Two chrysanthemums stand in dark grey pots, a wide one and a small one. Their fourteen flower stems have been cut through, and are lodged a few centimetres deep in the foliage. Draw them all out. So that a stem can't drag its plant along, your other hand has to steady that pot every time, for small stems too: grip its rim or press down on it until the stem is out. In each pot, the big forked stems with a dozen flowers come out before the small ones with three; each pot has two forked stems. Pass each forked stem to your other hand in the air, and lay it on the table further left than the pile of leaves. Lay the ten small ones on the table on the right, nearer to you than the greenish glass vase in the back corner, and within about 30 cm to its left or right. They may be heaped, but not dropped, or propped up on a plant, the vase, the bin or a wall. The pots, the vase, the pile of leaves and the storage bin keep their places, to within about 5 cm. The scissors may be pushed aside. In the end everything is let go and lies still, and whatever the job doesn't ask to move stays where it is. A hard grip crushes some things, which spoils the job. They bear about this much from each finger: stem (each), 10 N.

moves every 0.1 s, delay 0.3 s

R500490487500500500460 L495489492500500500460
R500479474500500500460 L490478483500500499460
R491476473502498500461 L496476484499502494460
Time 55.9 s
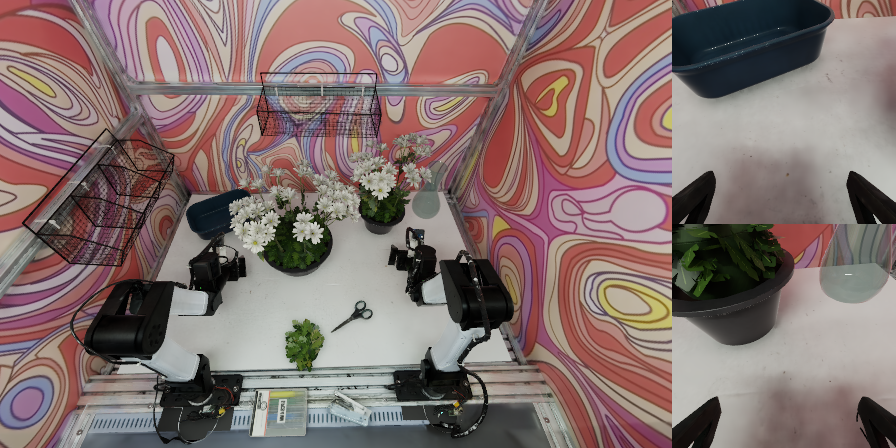C550 R567702394499540591600505499095 L414702382490548587599507508096

R483478481505496501481 L507484487496505489460
R469493490505492501490 L520502492490508485465
R461502492504490502500 L524505496489508482485
R465496497507492502500 L521498500492506483500
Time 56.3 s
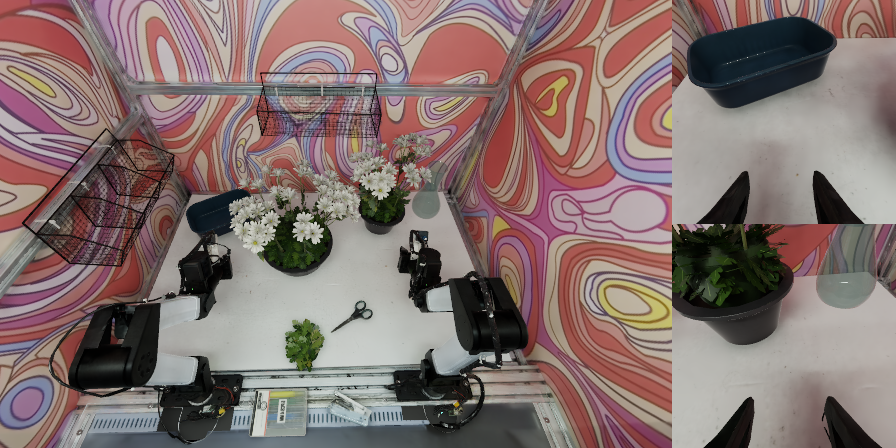C550 R566694388498537593600506500043 L411694380490545589600504509038

R465489500510492503500 L522493500494506483500
R464485500512493504500 L524491500494506482500
R467485500511493504500 L522490500495505484500
R466483499511493505500 L523488501495505483500
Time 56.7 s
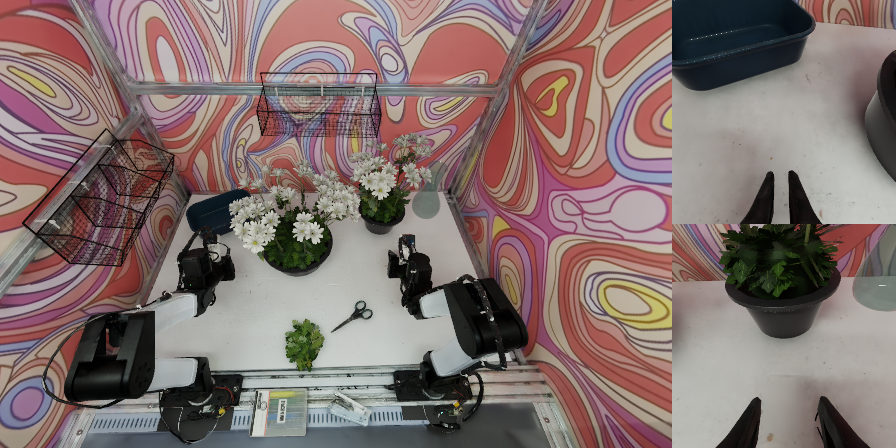C550 R554696385486536592599506512038 L417696378503554584599490502013

R465481498512493505500 L524487500494506482500
R467482497511493505500 L522487500495506484500
R465482497511492505500 L524486499495506483500
R465481497512492506500 L525487498493506482500
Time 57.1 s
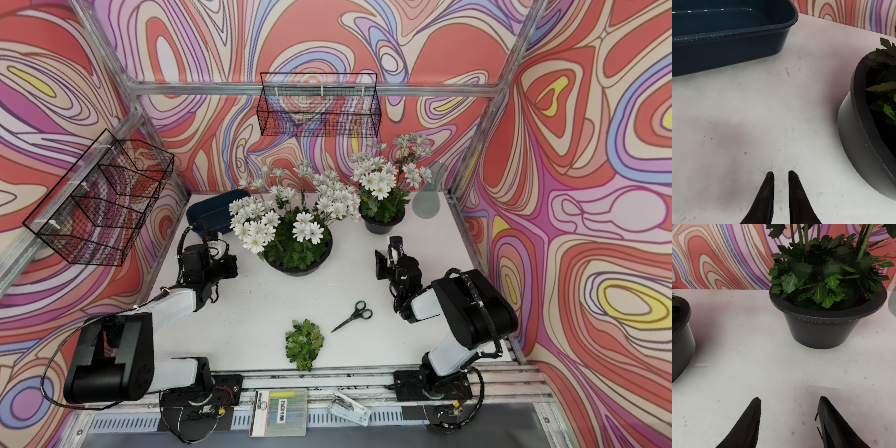C550 R541693384474527593597508525038 L423694378517558580596473500013

R467481498511493506500 L524487498494506484500
R465478498512493507500 L525485499494506483500
R463473500513493508500 L527487498493507482500
R466474501512493507500 L525488498493506484500
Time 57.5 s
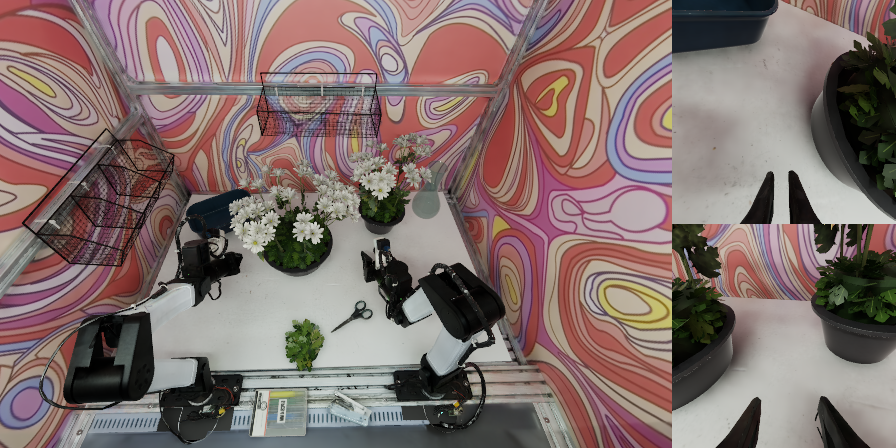C550 R528692381463520590593509536038 L428692378529559576591459497013

R464474501511493507494 L525488498492507483494
R466475500511493507494 L525489497492507484494
R466477500510493506500 L524490497492507484500
R478483500507496505500 L519492497494505488500
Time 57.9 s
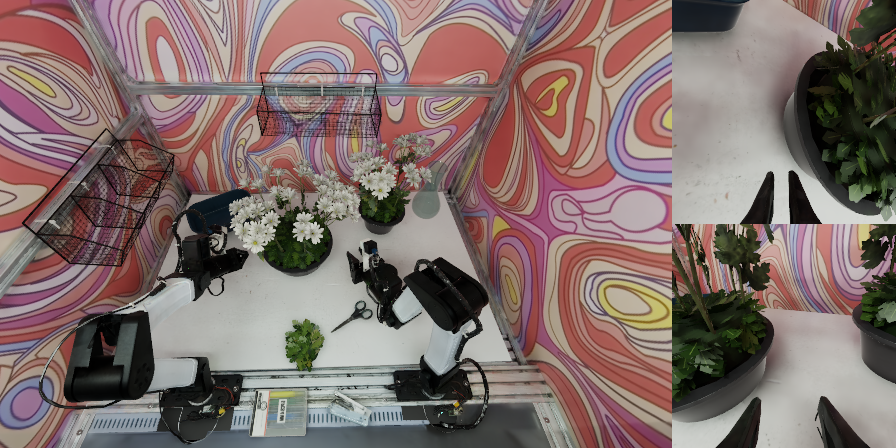C550 R518689381454512588589509545036 L434689378539558572585447496011

R482484501506496504500 L517492497495505490500
R484485500506497504500 L515492498495504491500
R482486500506496504500 L514491500496504492500
R483488499505496503500 L513491500496504493500
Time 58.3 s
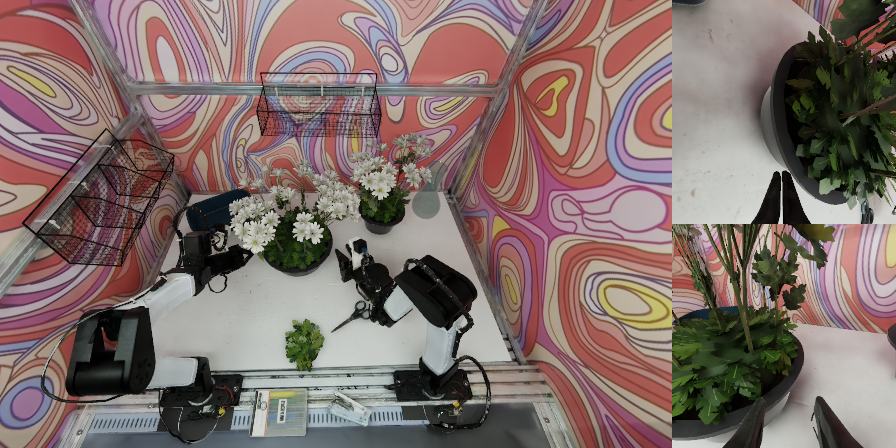C550 R509684380448504585585510552032 L439688377549557566577436497004

R485489500505497503500 L512492499497504493500
R487489500504497503500 L511492499497504494500
R487490500504497502500 L511493500497504494500
R488491499504497502500 L510493500497503495500
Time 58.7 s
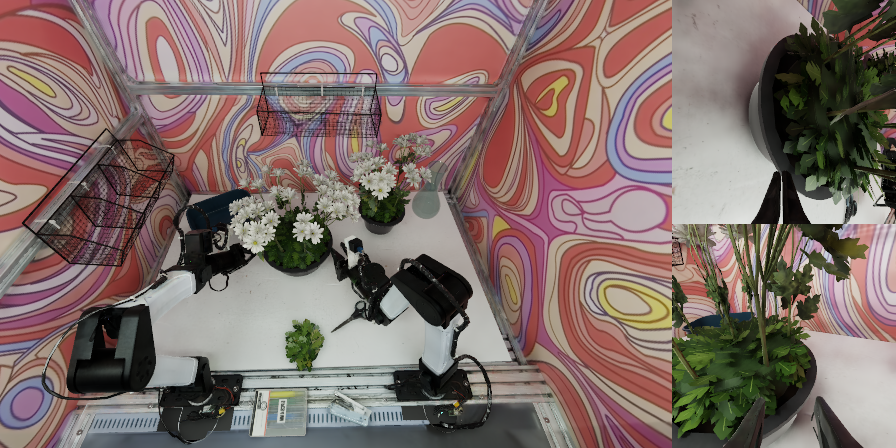C550 R504682380445500583583510555032 L441686376555556563572431498004

R487491499504497502500 L510493500498503495500
R490493499503497502500 L509493500498503496500
R493494500503498501500 L507493500499503497500
R495494500503499501500 L506494501499503497500
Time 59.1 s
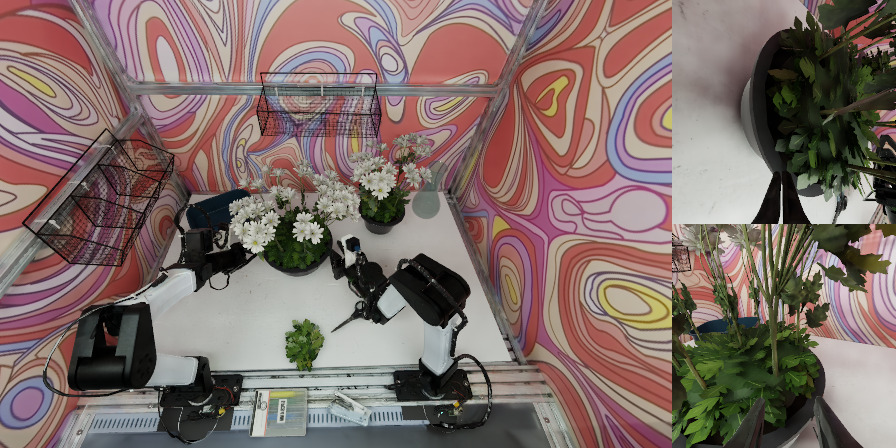C550 R502680380443498582582510556032 L443686376557555561570429499004

R495494500503499501500 L506495501500502498500
R496494500503499501500 L506495501
R496494500503499501500 L505494501
R496495500 L504494502
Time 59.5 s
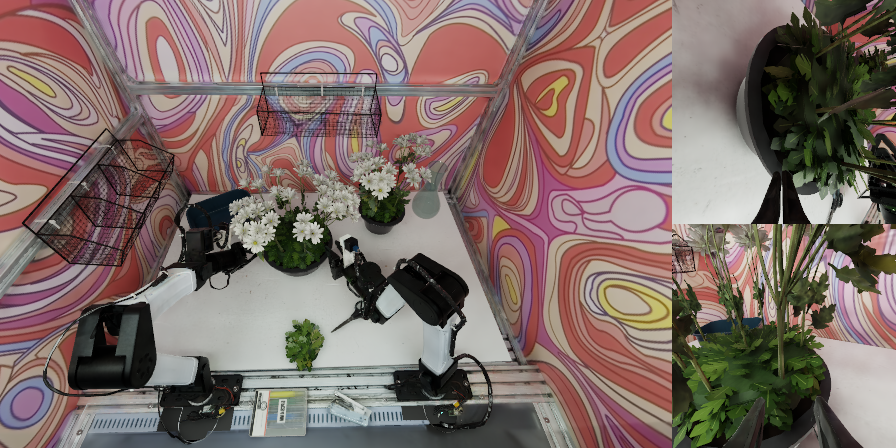C550 R501680380442498582581510557032 L443686376559555560569427499004

R497497499 L502496501
R498498499
L501501499
hold
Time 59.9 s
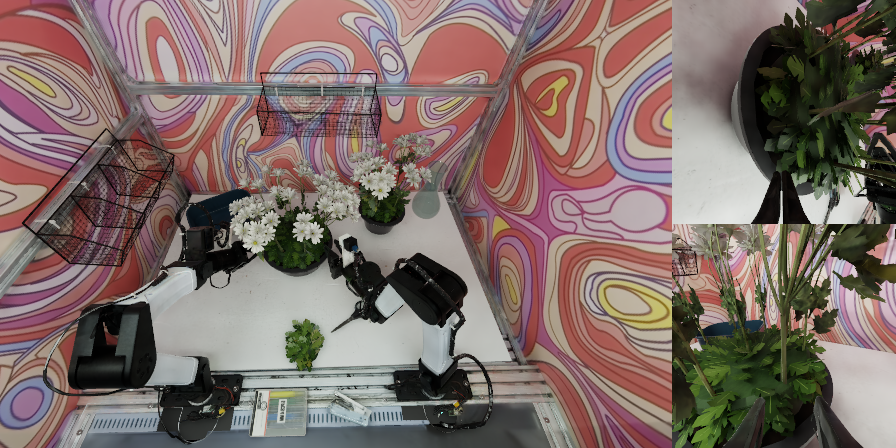C550 R500679380442496581581510558032 L444684377560554559568427498004

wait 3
R495500508499500501500 L508510503
R491500514 L514518506500501500500
R489501516 L515521507
R490506516496500500500 L506515506
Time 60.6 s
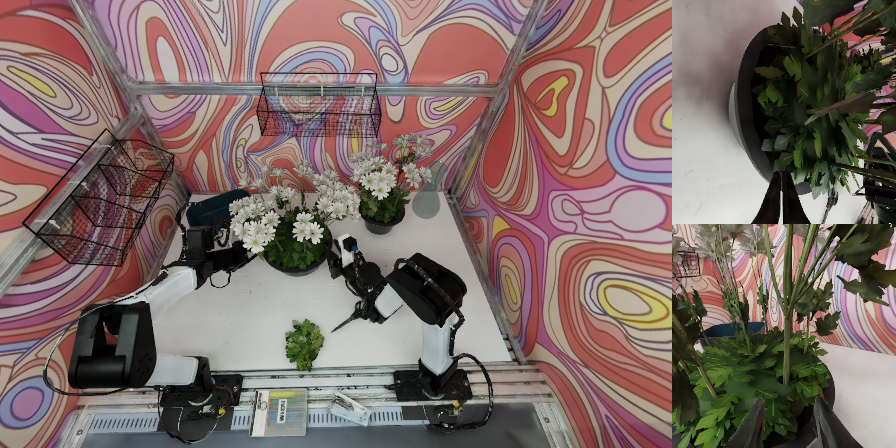C550 R499679380442495581581509558032 L445684376561554559568426498004

R491510515495500500500 L499507504502497501500
R492511514495500500500 L496502503503497501500
R494511513495500500500 L496504502502497501500
R497511508495501499500 L496505500501498502500
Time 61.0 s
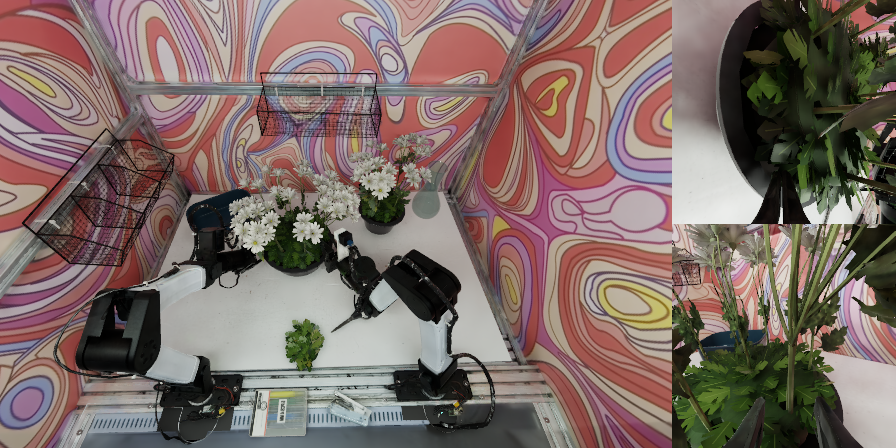C550 R495676385442491581580510559032 L450689378563554555567426497004

R498509508495501499500 L496506500
R498508509495501499500 L496505499
R497508510496501499500 L497503500
R498509509496501499500 L498502500
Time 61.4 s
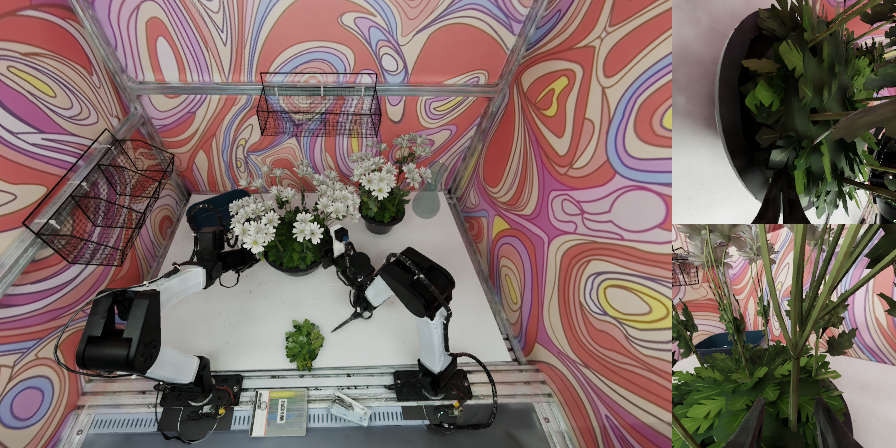C550 R493677388441492580580511559032 L450689378562553557567426496004

R499510508496501499484
R500510507495501499484
R501509506496501499492
R502509505496501499500
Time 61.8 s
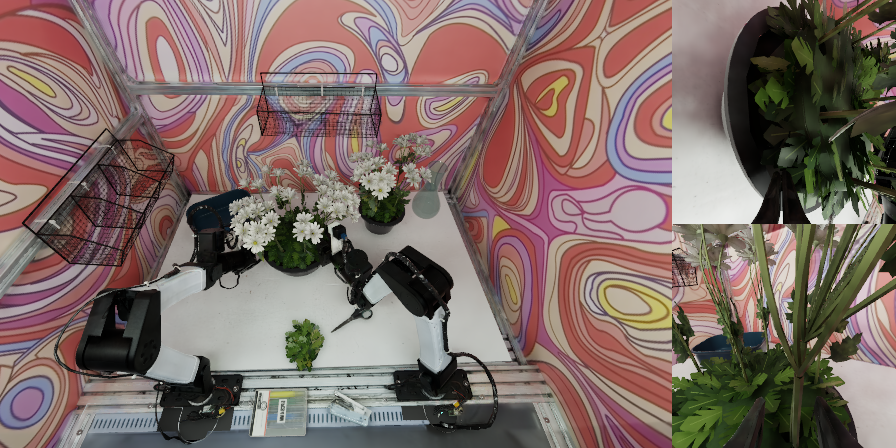C550 R491676390441492580580511559028 L449690378561554558568426498004

R502509504496501499500
R502509504496501499500
R502508504496501500500
R503508504496501500500
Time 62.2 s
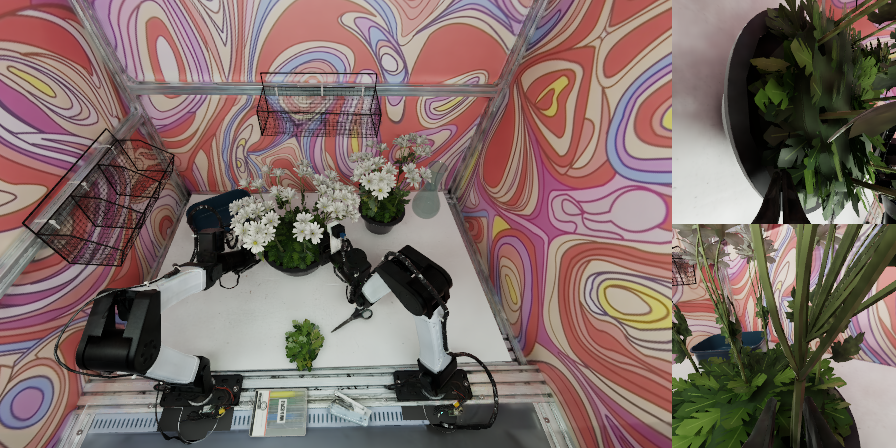C550 R491677390441492581580511559017 L449690378561554558568427497004

R502507503497501500500
R501505501
R501502501
hold
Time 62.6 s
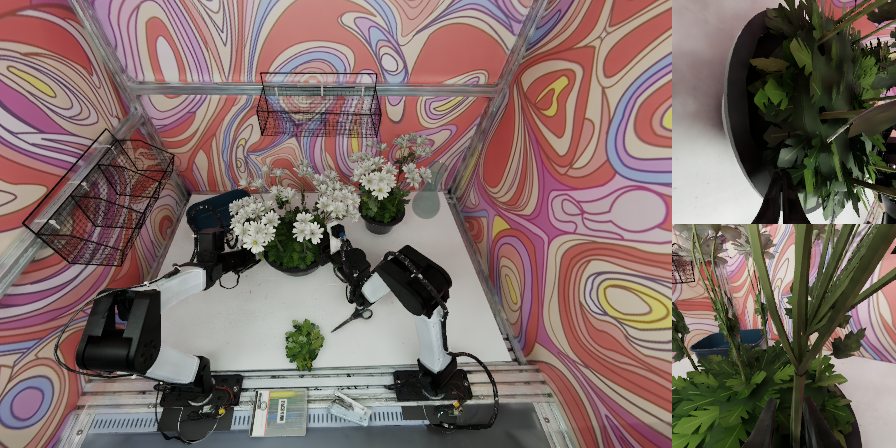C550 R490678391441494581580512559017 L449690378561554558568427497004

hold
hold
hold
L500507499
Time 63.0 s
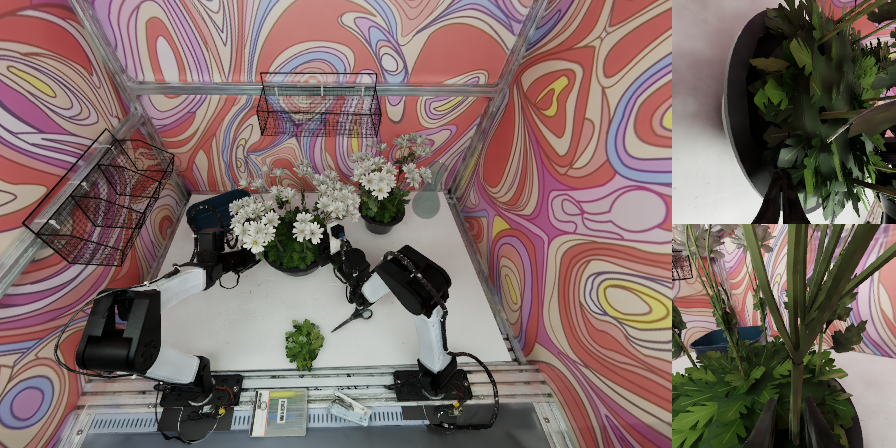C550 R490679391441496581580513559017 L449690378561554558568427497004

L500515499
L500514500
L501512502
L501511502
L500514498497499500500
L499517495494499500500
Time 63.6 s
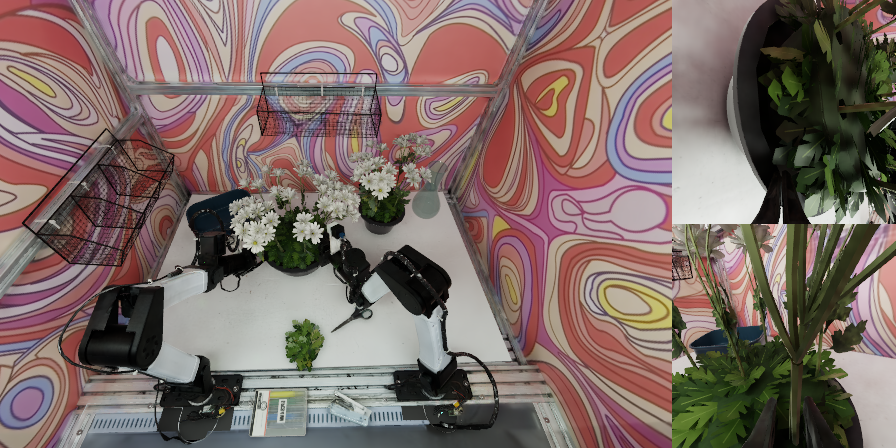C550 R490679391441496581580513559017 L449693378561554558568427497004

L498520492491499501500
L497522491488499501500
L497525489486498501500
L497528487485498502500
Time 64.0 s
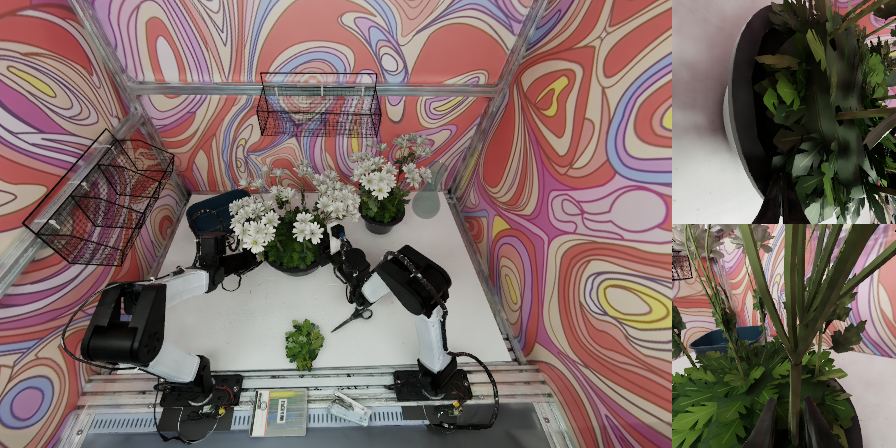C550 R490679391441496581580513559017 L450693379562552559567426494004

L498528486485498502500
R500499500500500500490 L497528487485498502500
R500499500500500500490 L496528487485498502500
L496527487485498502500
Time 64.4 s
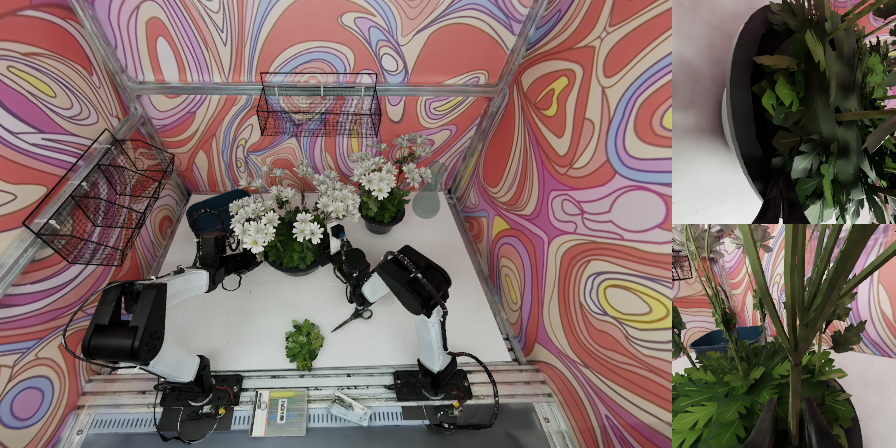C550 R490679391441496581580513559017 L450693379563551559567426494004

R498499499 L497527486485498502500
R499499499 L497527486485498502500
L496526487486498502500
L496526487486498502500
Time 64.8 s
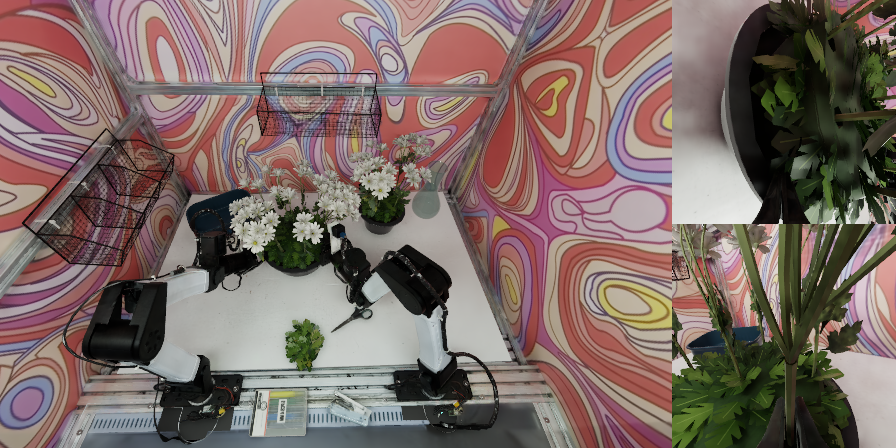C550 R491679391442496581580513558004 L450693379563551558567426493004

L496526487486498502500
L497526487486498502500
L497526487486498502500
L496526487486498502500
L496526487486498502500
L496526487486498502500
L497526487486498502500
R500493500 L497527487486498502500
R501488500 L496527487486498502500
R503471500 L496527487485498502500
R504455499 L496527486485498502500
R504451499 L497527486485498502500
R504458500503500502500 L497526487486498502500
R502483501 L496526487486498502500
R501503501497500497500 L496526487486498502500
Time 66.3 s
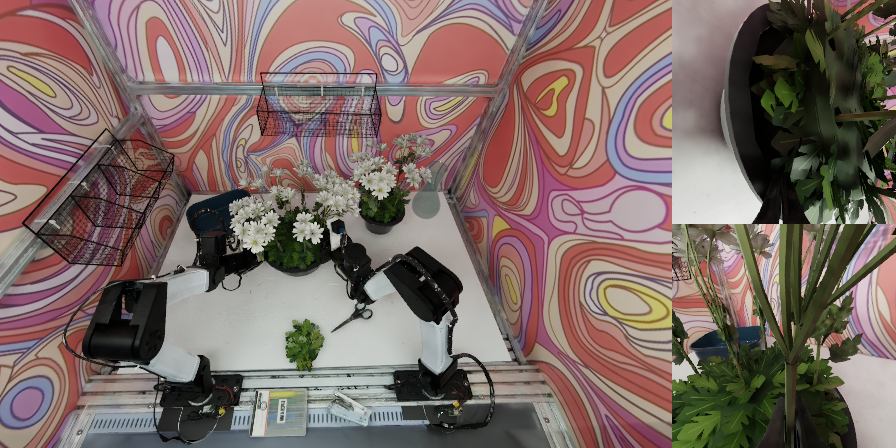C550 R491672391441497581580513559004 L450693379563551558566426494004

R501507501497500497500 L496526487486498502500
R501502500 L497527486486498502500
R501498500 L496527487486498502500
R502496500 L496526487486498502500
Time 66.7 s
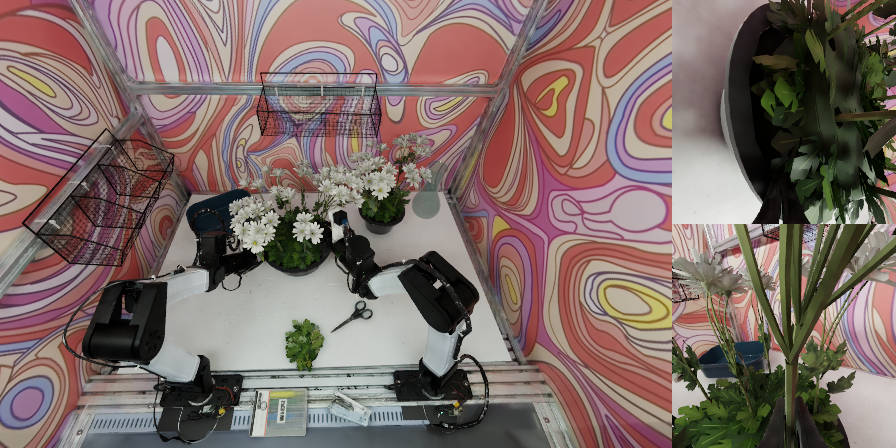C550 R492665391441495581580513559004 L450693379563551558566426494004

R502495500 L496527486485498502500
R501495500 L497527486485498502500
R501495500 L497527487486498502500
R500497500 L496527487486498502500
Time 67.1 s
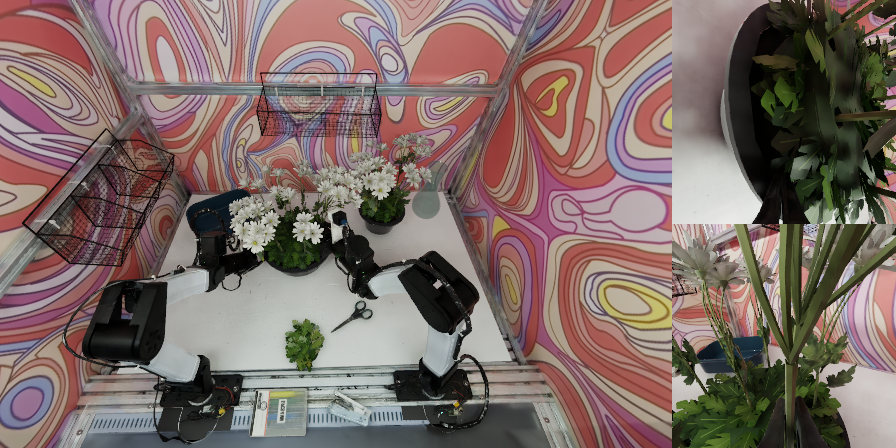C550 R492666391441497581580513559004 L450693379563551558566426494004

L496526487486498502500
L496527486486498502500
L497527486486498502500
R511492493503500499500 L498514493492499501500
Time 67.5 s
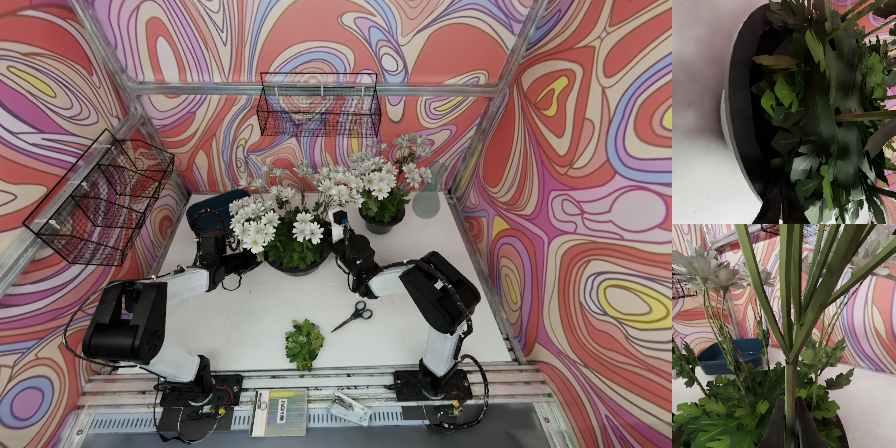C550 R492665391441496581580513559004 L450693379563551558566426494004

R522485486505499497500 L499502498499500500500
R523486485505499497500 L499501499
R524487480504498496500 L495492491501500500500
R522492477503497495500 L490483483503501500500
R518502479501497494500 L490482482504501500500
R516501479501497494500 L489478477509502500500
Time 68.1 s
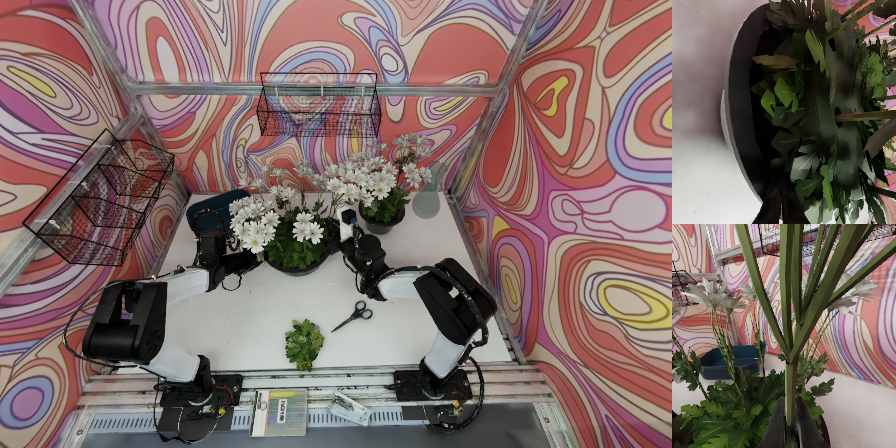C550 R498657388442491581580509559004 L450693379563551558567426493004

R513503477500496494500 L491481469512504500500
R512507475498495494500 L490483464512504500500
R509506471498494495500 L492476465516505500519
R504507469497492496500 L494473465518505501519
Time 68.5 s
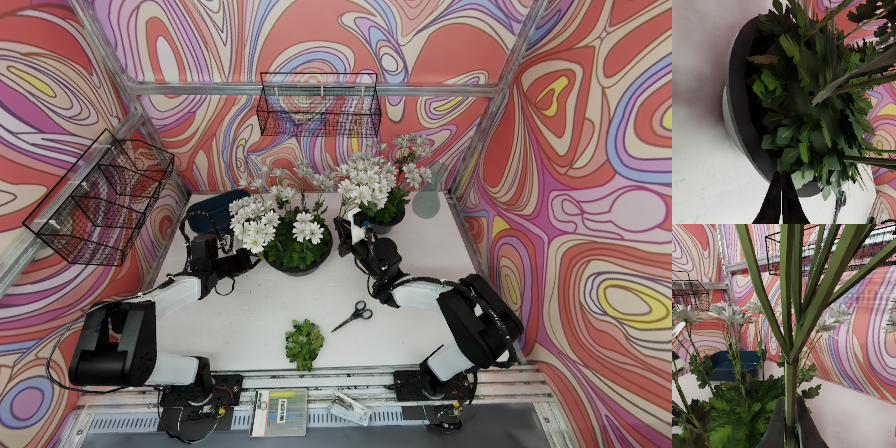C550 R505651382440488579579504561004 L447688373563548562567427489004

R501513472496493496500 L497478469516505501510
R495514469495491496500 L501477468517506501500
R491514464494489496500 L503476467518507502500
R490515469494490496500 L503481472514506501500
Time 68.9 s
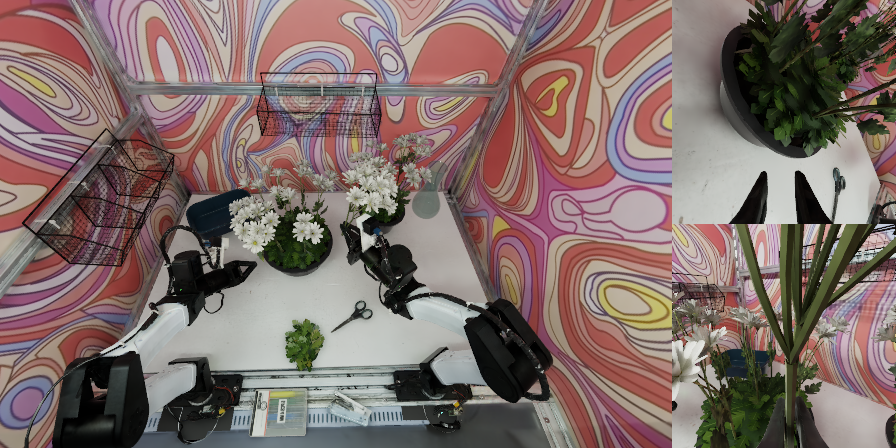C550 R509647372436486575576500565004 L443681362563538568568431475022

R485514467494489496500 L507478473515507502500
R481516467493488495500 L510478473515508503500
R482520473492490494500 L509485477511507502500
R479517474493489494500 L513482477513508503500
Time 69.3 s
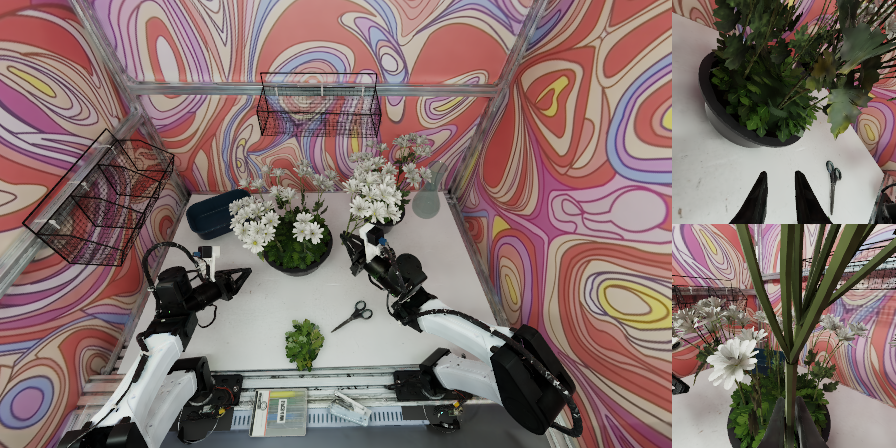C550 R509644362429485569569499572004 L444672353566524572568440458022

R474516474493489493500 L517480478514509505500
R477515479493490494500 L515485482511507504500
R473507482495490494500 L519481484512507505500
R468498485496490495500 L521479487513507507500
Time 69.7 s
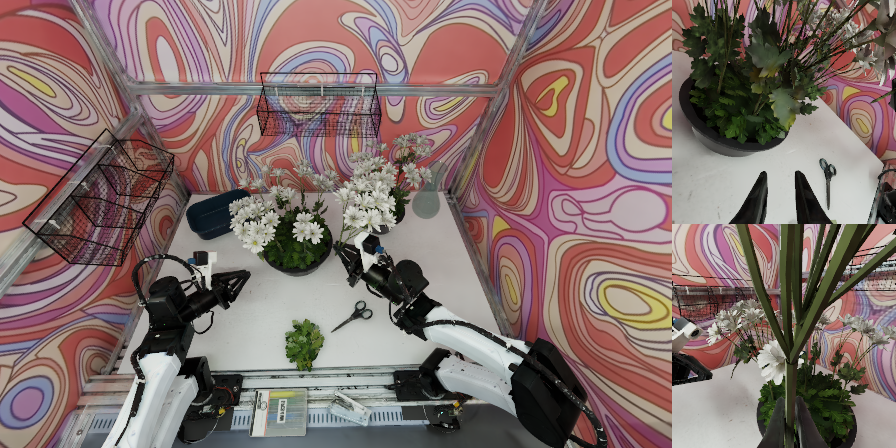C550 R503643352421488560560500580004 L446665346569515571567451445022

R470498487497491496500 L517479489512505506500
R466501490496490494500 L516473491517504506500
R463505492495490492500 L517469492520504505500
R467505493495491493500 L515471493518503504500
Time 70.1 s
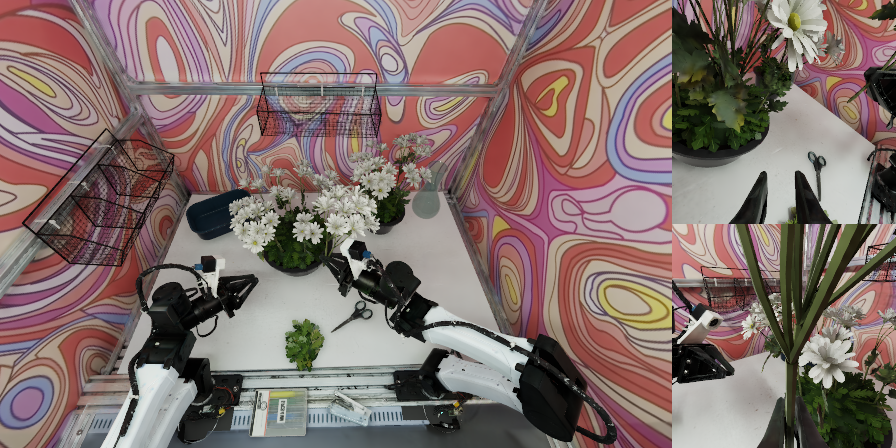C550 R493641344413492548549500587004 L455661339578511562561463430022

R464503492496490493500 L513469493522502501500
R464504493496490493500 L510469494524500499500
R465504495496490493500 L509471493522500498500
R477508496497493494500 L511478493522500496506
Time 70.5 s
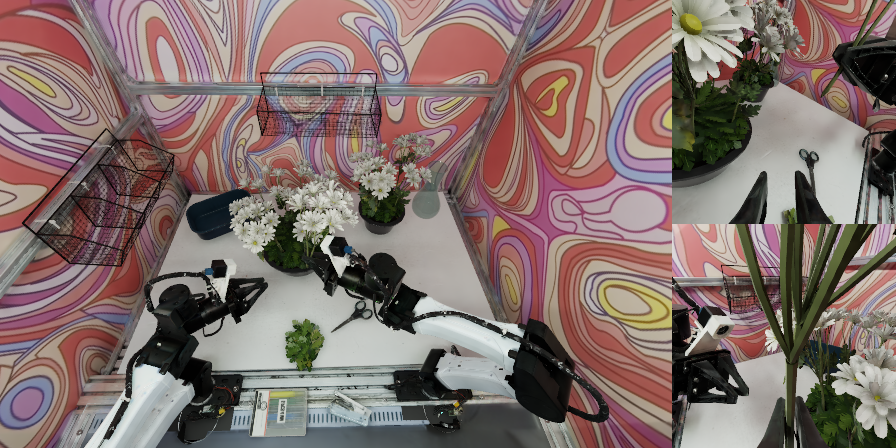C550 R485639342409497542542500591004 L461659336581508557557473423022

R488511497497496496500 L512482494523499494506
R493512497497498496500 L508484496519499494500
R493511498498498497500 L506481504514497495500
R494510499498499497500 L505478510510495496500
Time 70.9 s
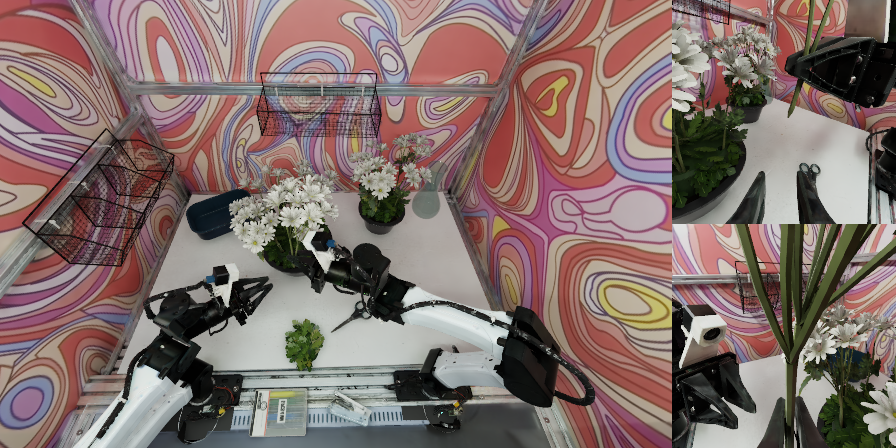C550 R477637341406500535535500594004 L466654333584497554553488416026

R494509499498499498500 L508482510507496497500
R495508499 L508482508506497496500
R497505500 L505479507507497496500
R499502501 L504477507507497495500
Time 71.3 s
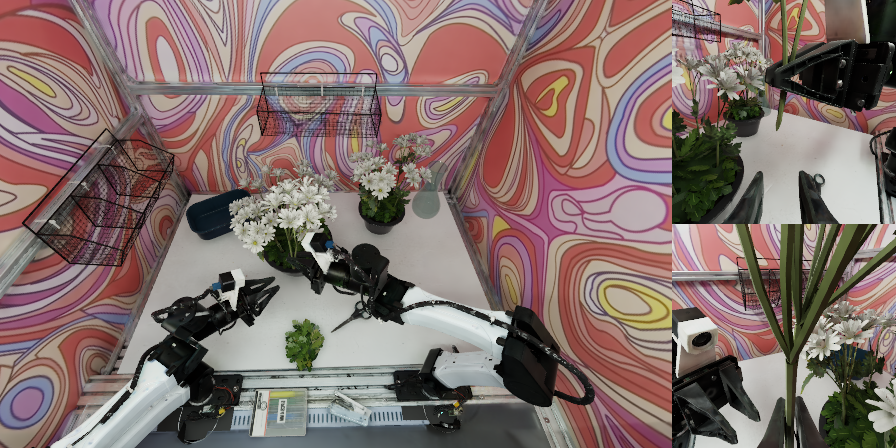C550 R477639341406502534534500594004 L470654333585491553553496415027

L504477506507497495500
L505477506506498495500
L504477504506498496500
L501476503506498496500
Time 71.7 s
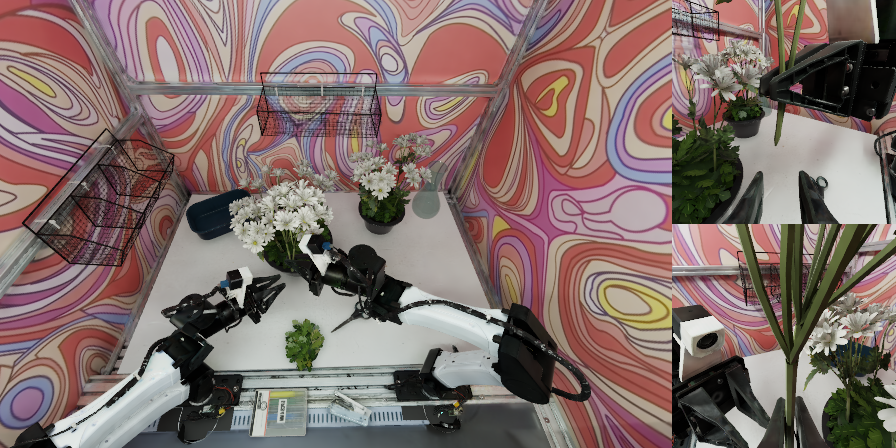C550 R476641341406504533533500594004 L472655335584491553553497415027

L499476502506498496500
L499477502505498496500
L499479501505499496500
L499479501505499496500
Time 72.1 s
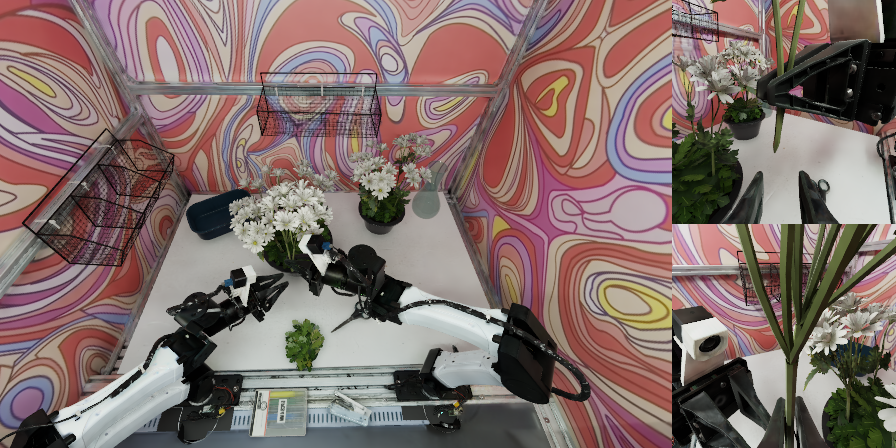C550 R476641341406504533533500594004 L474654336584490554554497416027

L499483501504499496500
L499490501
L500497500
hold
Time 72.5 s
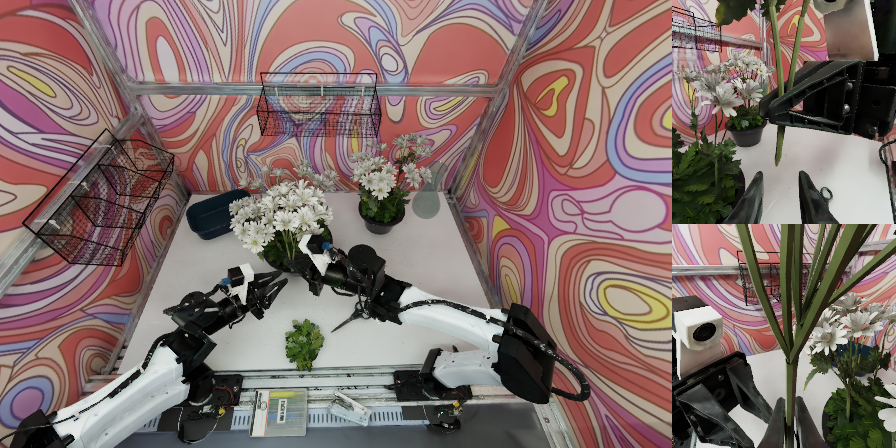C550 R476641341406504533533500594004 L474650336583486554554499416027

hold
hold
hold
L507502505500500501500
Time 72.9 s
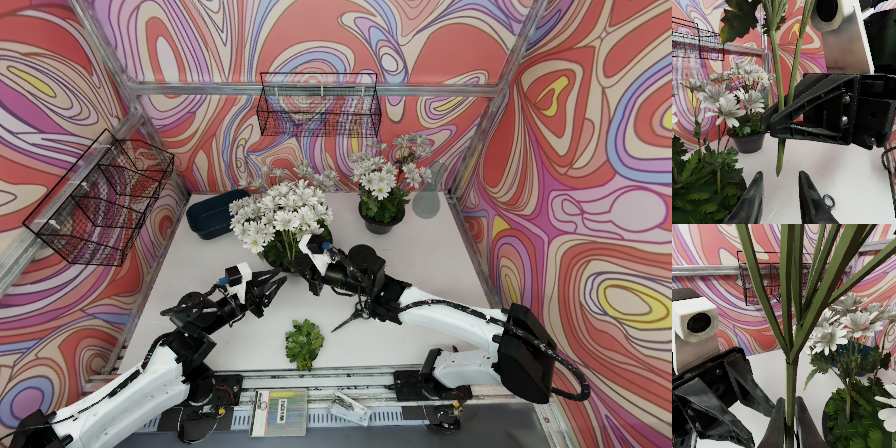C550 R476641341406504533533501594004 L473648336583484554555500416027

L513503509501500502500
L516503511
L511499509504499501500
L507492506506499499500
L506489505506499498500
